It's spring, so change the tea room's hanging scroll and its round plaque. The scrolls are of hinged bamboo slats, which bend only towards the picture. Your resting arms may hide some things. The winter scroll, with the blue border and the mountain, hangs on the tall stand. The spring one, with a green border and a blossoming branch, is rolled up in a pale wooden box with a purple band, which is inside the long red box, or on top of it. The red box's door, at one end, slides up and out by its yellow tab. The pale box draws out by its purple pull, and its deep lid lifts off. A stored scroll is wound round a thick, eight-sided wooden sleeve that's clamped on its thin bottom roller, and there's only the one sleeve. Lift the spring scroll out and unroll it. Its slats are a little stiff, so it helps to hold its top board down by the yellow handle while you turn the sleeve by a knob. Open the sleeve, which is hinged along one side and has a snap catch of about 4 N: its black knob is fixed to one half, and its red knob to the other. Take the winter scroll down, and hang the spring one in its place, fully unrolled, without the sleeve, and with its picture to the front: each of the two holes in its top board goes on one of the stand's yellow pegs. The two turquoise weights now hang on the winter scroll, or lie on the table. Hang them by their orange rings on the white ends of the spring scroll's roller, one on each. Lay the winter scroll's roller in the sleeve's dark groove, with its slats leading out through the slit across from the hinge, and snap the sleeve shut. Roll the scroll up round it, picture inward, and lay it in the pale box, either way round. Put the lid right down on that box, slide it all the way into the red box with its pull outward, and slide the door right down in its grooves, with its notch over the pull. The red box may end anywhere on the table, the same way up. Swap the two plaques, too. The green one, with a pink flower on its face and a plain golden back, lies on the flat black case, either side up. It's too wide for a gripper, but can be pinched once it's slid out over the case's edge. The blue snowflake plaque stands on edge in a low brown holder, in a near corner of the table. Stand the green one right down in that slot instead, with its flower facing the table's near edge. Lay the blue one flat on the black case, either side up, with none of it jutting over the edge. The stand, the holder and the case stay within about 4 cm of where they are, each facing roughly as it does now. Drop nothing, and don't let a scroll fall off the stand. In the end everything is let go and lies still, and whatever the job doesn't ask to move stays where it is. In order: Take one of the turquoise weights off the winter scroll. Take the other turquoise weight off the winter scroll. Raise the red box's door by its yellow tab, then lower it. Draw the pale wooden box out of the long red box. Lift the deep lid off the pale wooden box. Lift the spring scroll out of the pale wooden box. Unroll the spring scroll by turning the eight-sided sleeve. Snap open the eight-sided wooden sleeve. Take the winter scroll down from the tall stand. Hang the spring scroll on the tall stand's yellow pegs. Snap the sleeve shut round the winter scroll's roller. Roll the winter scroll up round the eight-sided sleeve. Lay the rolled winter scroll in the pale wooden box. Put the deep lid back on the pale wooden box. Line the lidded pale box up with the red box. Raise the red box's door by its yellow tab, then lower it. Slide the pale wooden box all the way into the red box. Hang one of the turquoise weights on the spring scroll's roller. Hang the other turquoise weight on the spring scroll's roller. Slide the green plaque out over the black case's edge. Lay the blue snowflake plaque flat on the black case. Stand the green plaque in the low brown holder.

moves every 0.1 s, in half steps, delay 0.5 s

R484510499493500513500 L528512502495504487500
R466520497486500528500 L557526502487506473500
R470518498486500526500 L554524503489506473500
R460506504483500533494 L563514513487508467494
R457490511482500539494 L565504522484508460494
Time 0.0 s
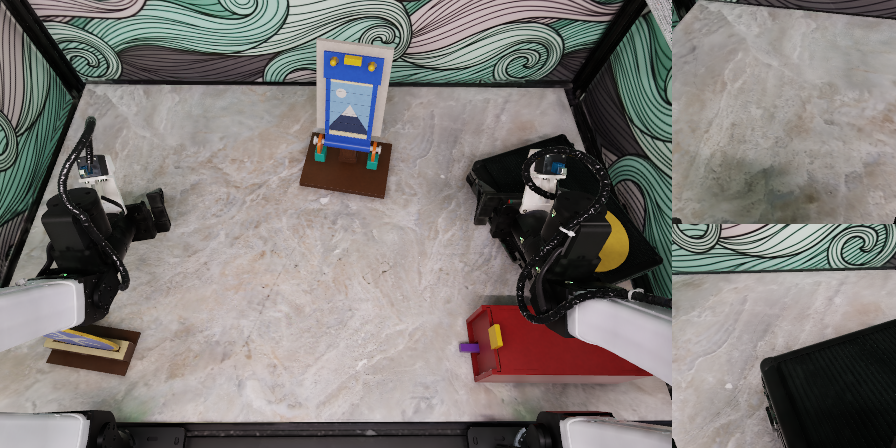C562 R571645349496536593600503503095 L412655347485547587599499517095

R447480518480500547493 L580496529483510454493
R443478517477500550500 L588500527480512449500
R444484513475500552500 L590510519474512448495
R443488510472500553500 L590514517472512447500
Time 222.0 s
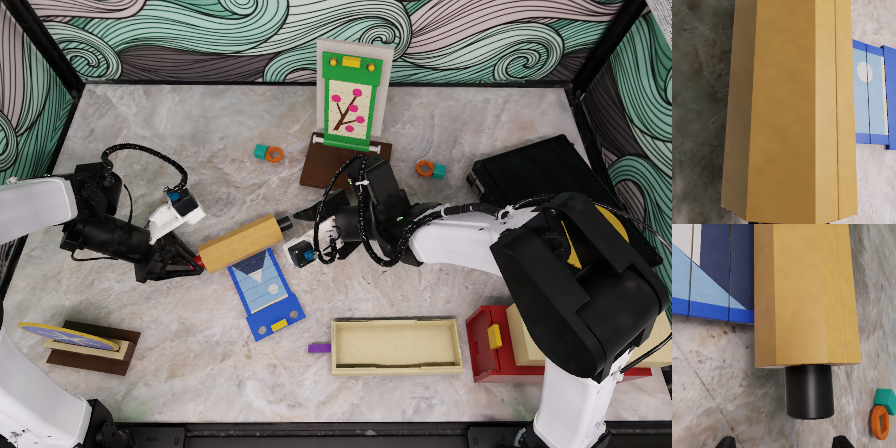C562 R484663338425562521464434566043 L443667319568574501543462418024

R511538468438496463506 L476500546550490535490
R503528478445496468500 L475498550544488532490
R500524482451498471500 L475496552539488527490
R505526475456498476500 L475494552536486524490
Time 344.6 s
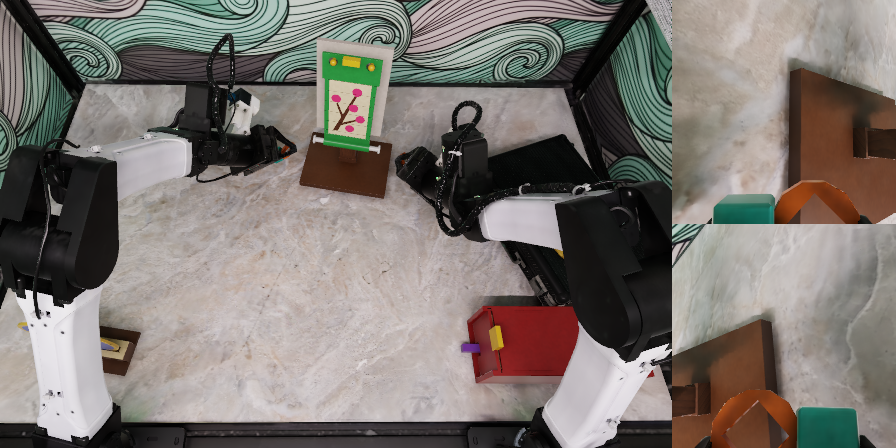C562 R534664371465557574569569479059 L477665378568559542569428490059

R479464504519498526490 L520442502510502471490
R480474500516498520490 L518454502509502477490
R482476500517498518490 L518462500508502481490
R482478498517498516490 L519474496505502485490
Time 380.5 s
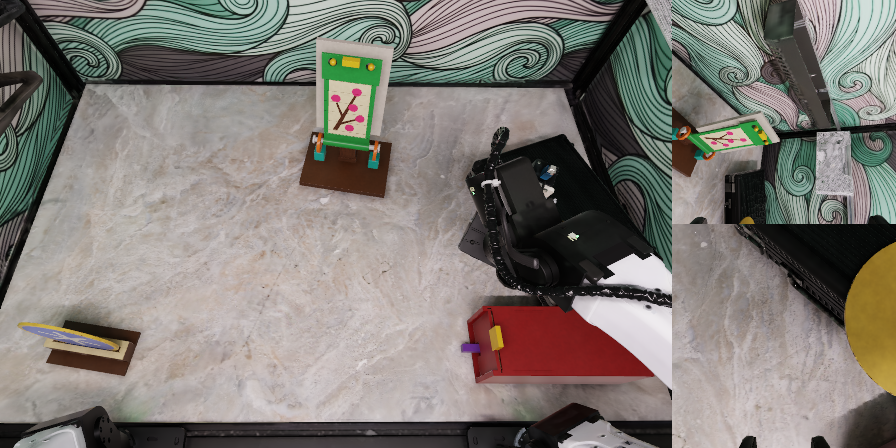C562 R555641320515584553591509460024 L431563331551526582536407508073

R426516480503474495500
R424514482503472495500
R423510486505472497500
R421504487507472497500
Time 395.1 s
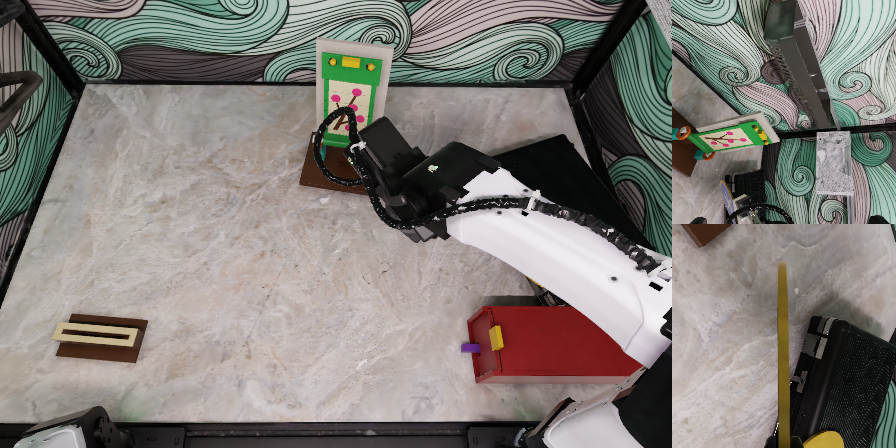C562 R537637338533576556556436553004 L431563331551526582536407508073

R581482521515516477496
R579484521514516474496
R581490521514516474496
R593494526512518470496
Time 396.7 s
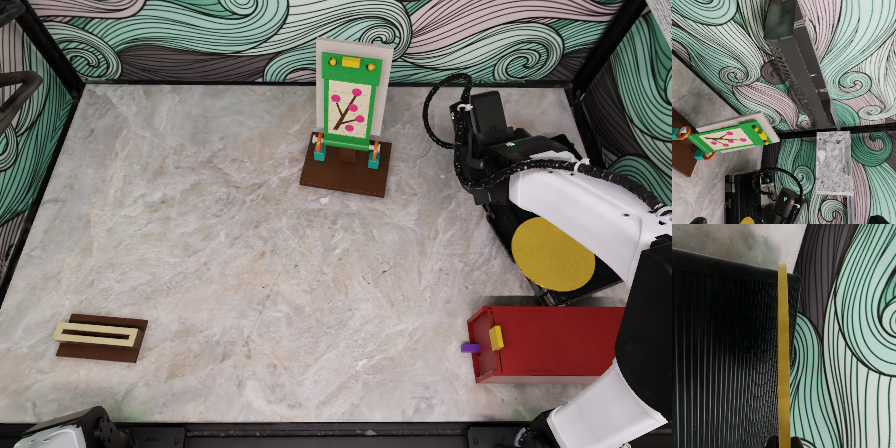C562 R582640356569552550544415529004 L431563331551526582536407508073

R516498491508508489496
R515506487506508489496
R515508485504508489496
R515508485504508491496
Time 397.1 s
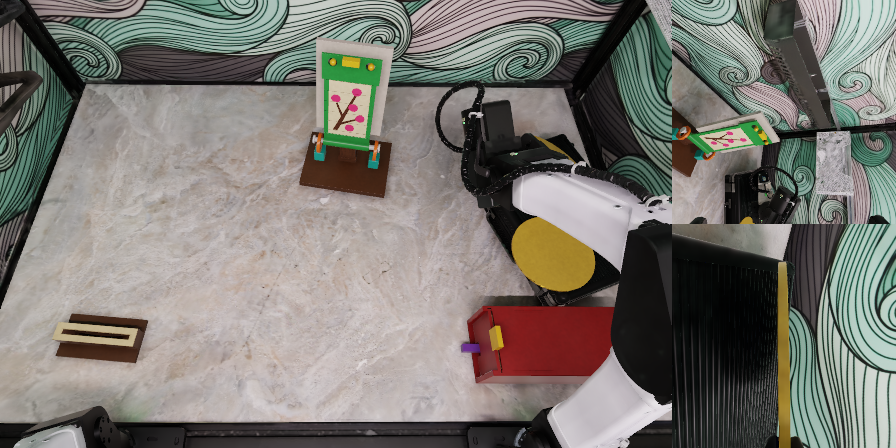C562 R588644357574548548540412526004 L431563331551526582536407508073

R515506487504508491496
R515502485504508491496
R513502484502508490496
R514500482502508492496
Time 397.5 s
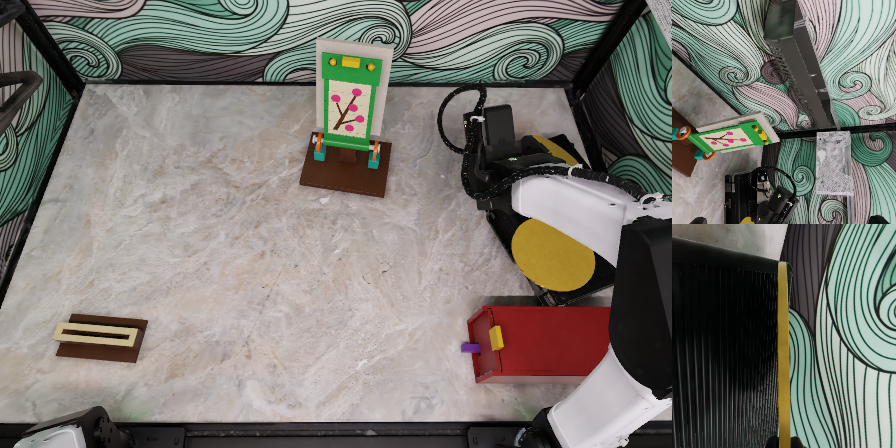C562 R588645358574547548540412525004 L431563331551526582536407508073

R512500482502506492496
R512500480500506492496
R512500480500506492496
R510498484499506494496
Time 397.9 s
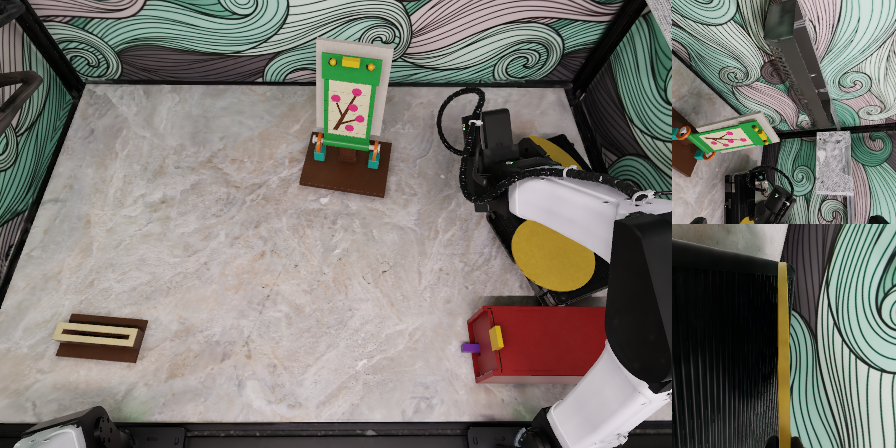C562 R589647358575545549539411523004 L431563331551526582536407508073

R506496489
R504496493
R503494495
R501494496
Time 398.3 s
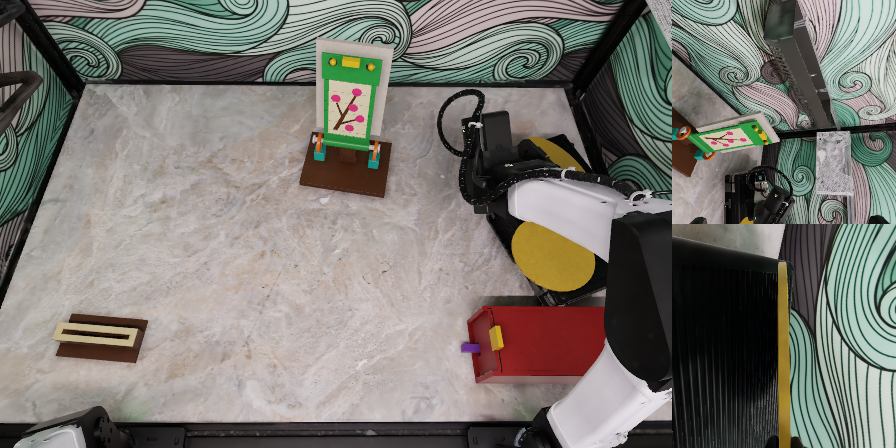C562 R589647358576544548538410522004 L431563331551526582536407508073

R500494498
R500494500
R500494500
R498494502
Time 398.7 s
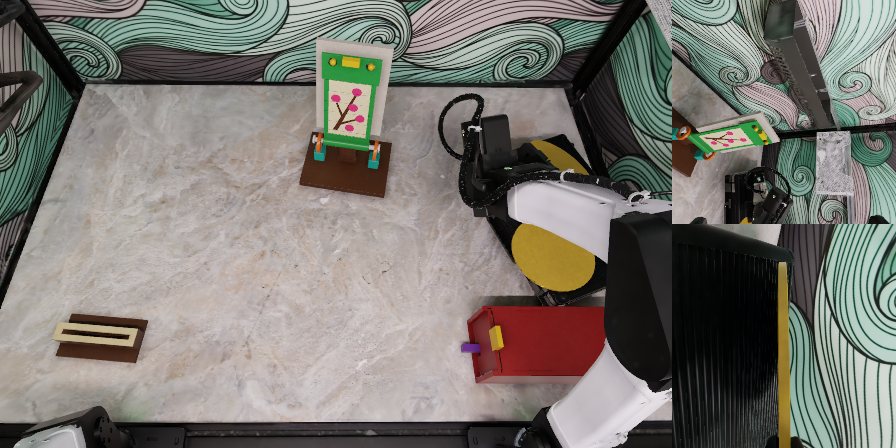C562 R590647356578543546536410523004 L431563331551526582536407508073

R498494502
R500494502
R500494502
R498494502
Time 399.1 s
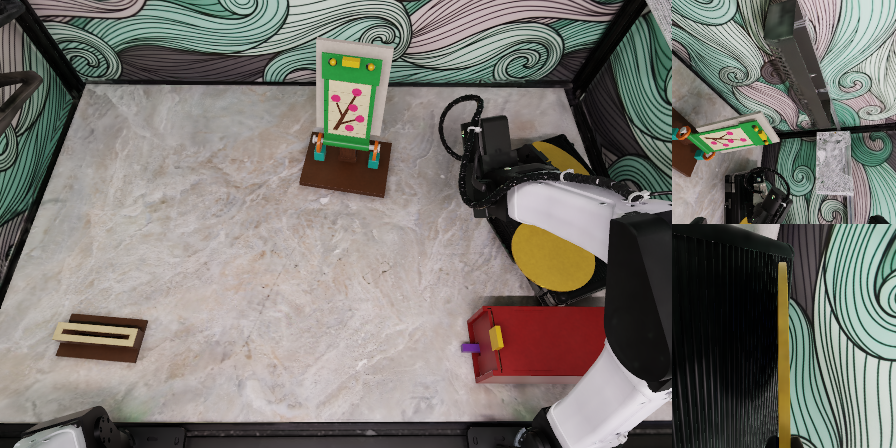C562 R591647356578543546536409523004 L431563331551526582536407508073

R498494502
R500496502
hold
hold
hold
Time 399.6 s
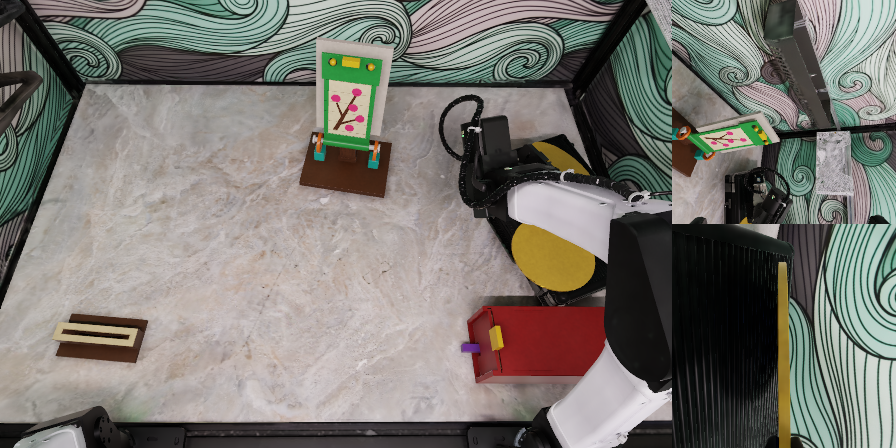C562 R591647356578543546536410523004 L431563331551526582536407508073

R496508501502498500514
R492518500
R490526498
R491532496500500500493
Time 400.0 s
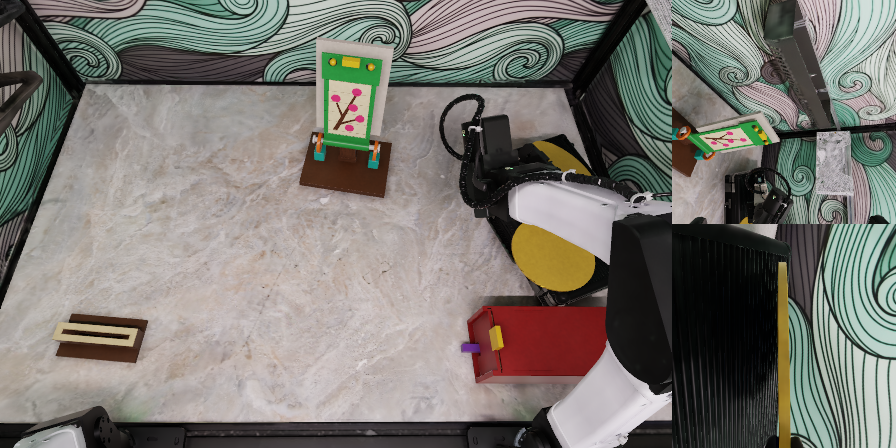C562 R591647356578542546536409522004 L431563331551526582536407508073

R488536498
R488542498
R491550496496500499510
R491556494494500499510
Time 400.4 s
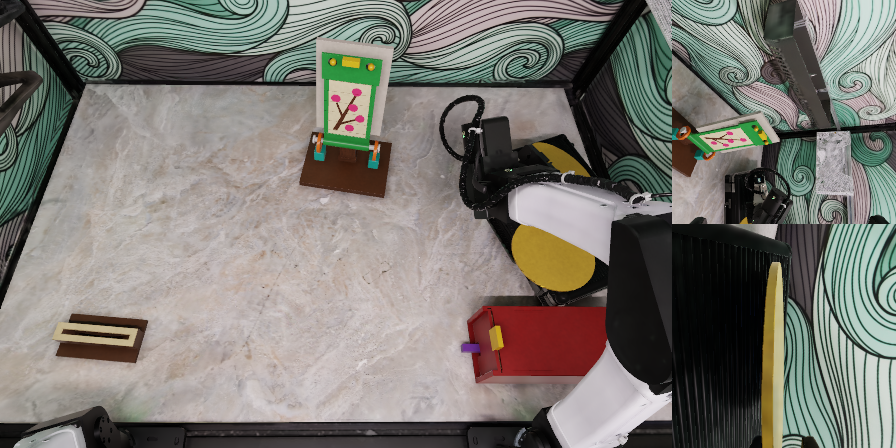C562 R591648355578542546536409521016 L431563331551526582536407508073

R493546494494500499506
R495536497
R484528490
R474526486
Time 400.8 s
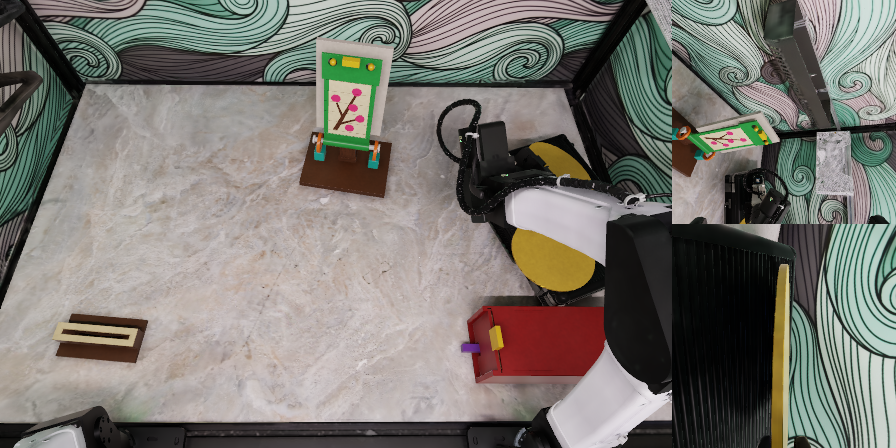C562 R590650355578542547537409519014 L431563331551526582536407508073

R469528481495500497500
R481528482493502496500
R488526481493504496500
R490526481491504496500
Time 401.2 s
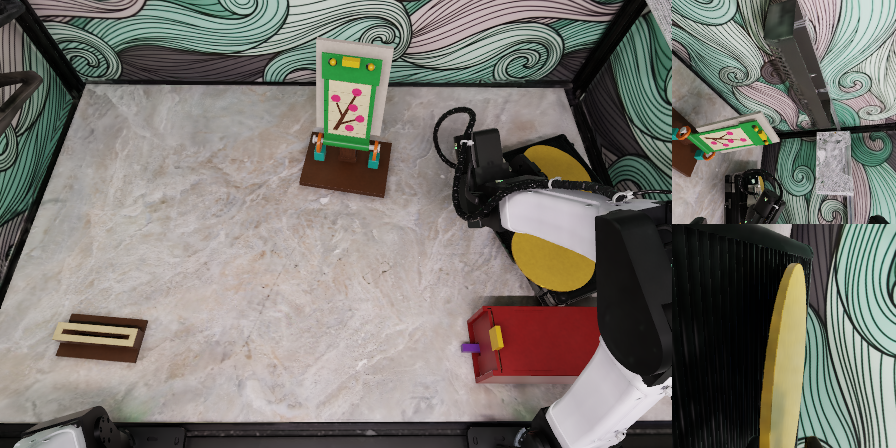C562 R589652355577542547537409519019 L431563331551526582536407508073

R485524483491502496500
R483524484491500496500
R483522484493500496500
R486520487493502496500
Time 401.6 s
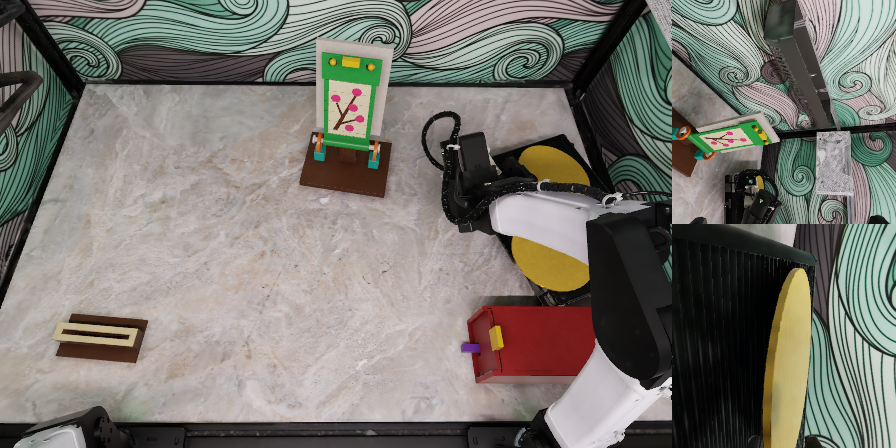C562 R585652354577542548538409518019 L431563331551526582536407508073

R492520488493502496500
R496520491493502496500
R499518496493500496500
R498518498493500496500
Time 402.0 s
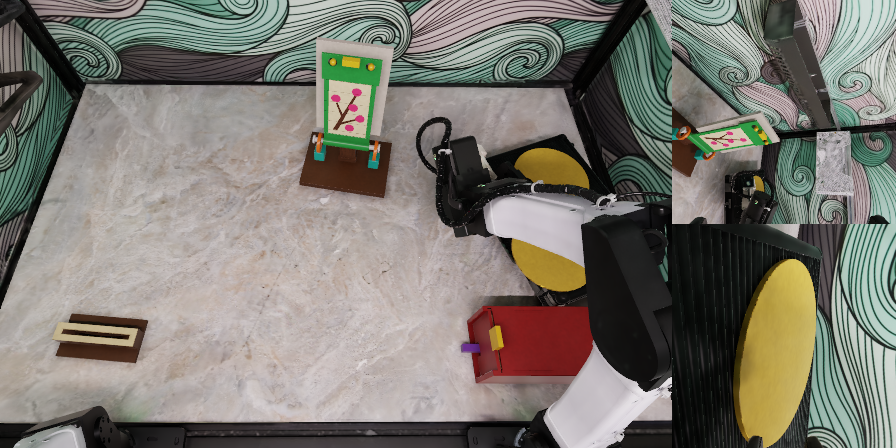C562 R582653352577542548538409519019 L431563331551526582536407508073

R496518497493500496500
R496518497493500496500
R496516497493500496500
R498510500
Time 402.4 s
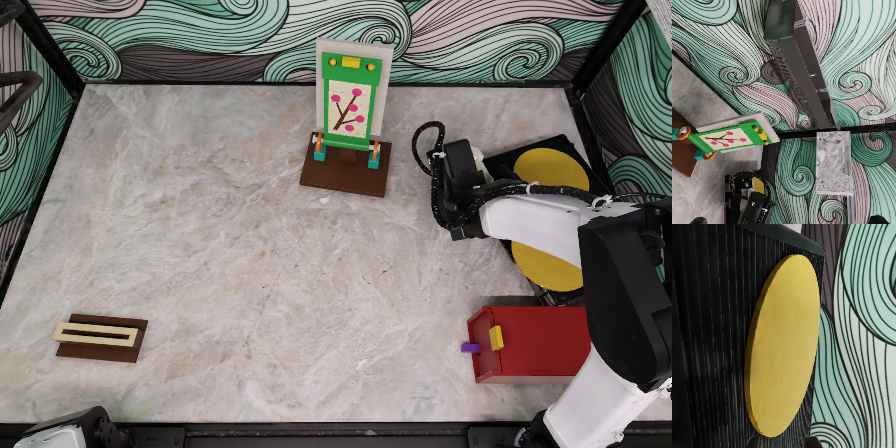C562 R582653351577542547538409518019 L431563331551526582536407508073

hold
R499498504
hold
hold
hold
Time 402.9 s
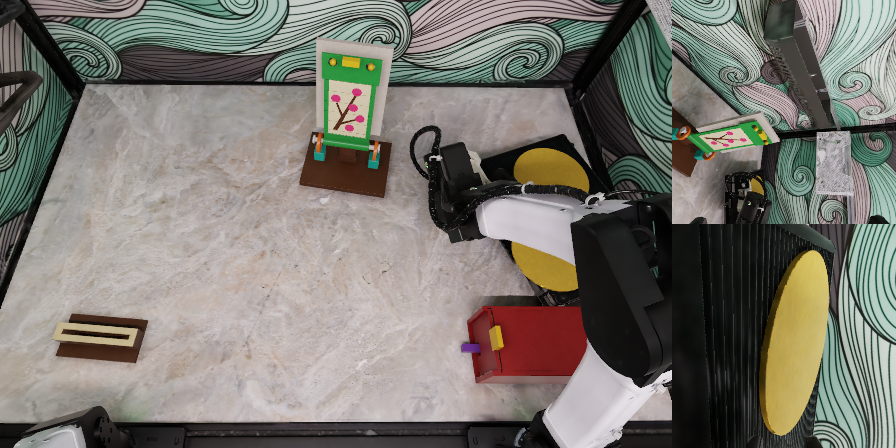C562 R581655350578542546537409521019 L431563331551526582536407508073

hold
hold
R493486474500500502500
R486472450499502504500
